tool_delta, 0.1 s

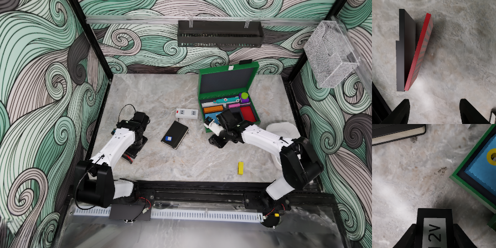R 137 891 435, -33 90 27, 66 2 75, 44. L -254 875 372, -25 96 9, 46 4 89, 61. Camera 956, -1 86 51, 100 1 0

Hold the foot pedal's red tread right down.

R500500500500500500488 L512477487493510503499
